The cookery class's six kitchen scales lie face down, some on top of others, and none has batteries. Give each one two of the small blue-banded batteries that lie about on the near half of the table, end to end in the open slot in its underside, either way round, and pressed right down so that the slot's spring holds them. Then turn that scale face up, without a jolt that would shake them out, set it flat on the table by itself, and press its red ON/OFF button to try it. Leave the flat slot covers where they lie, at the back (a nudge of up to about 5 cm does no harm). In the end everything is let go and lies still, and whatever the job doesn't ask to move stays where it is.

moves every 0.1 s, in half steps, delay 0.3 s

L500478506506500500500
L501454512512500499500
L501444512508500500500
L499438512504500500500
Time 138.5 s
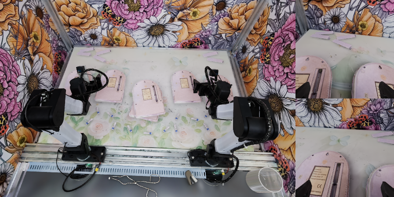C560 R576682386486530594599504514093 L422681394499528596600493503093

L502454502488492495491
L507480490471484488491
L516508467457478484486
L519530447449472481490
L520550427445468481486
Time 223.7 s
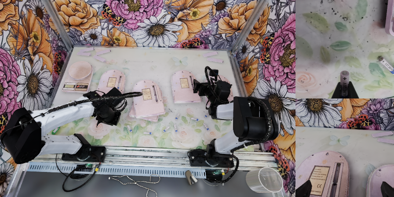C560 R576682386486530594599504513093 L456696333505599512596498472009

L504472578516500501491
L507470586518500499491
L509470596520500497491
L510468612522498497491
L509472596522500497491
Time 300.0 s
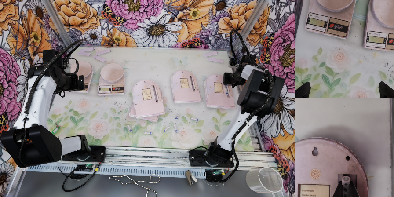C560 R617699394502590543600501492009 L412663362494591540599500515092

R499502484
R499502480
R499502478
R499502478
R499502480
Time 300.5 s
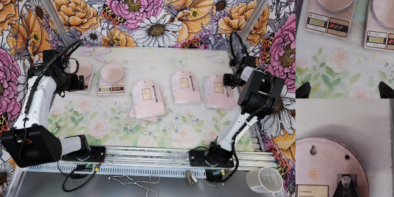C560 R617700393503589545600501492009 L412663362494591540599500515092

R499502482
R499502484
R499502484
R499502486
R499502488
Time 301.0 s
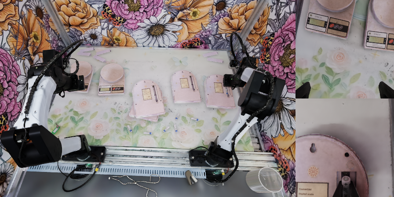C560 R617700392503589546600501492009 L412663362494591540599500515092

R499502490
R500502494
hold
hold
hold
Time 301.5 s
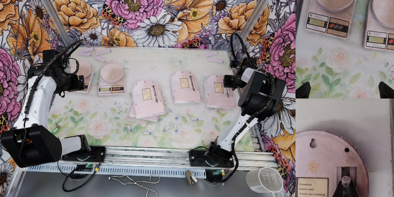C560 R617700391502590544600501492009 L412663362494591540599500515092

R498500498498500500514
R498500498498500500507
R498482502492500500505
R500464506484500501500
R501450512472502502500
R501450520462500502500
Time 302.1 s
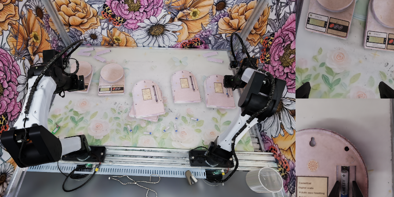C560 R617700390503590543600501492017 L412663362494591540599500515092

R493482512450500505500
R486514497440500509500
R483540483439502511500
R485546479445502511500
R485542477454504509500
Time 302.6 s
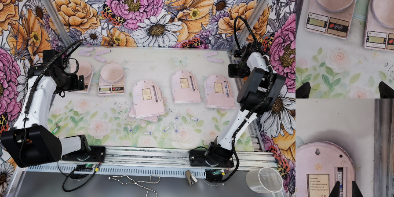C560 R620687396504595529600498492017 L412663362494591540599500515092

R485536479470504506500
R487532485482504503500
R490532495490502503500
R492536502494502502500
R492534504
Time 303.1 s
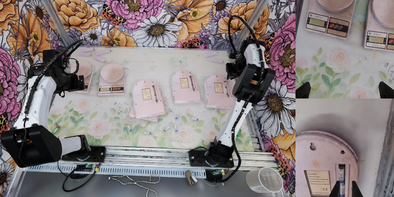C560 R619692394500600503600500492017 L412663362494591540599500515092

R492532506
R495530510
R495528510
R495526510
R496514508
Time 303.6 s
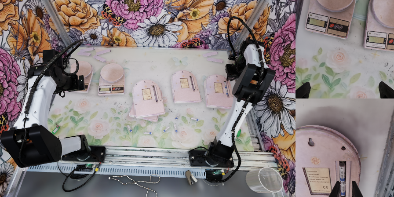C560 R618693392500600501600500492017 L412663362494591540599500515092

R498502506
R500496504
R500496502
R500496502
hold
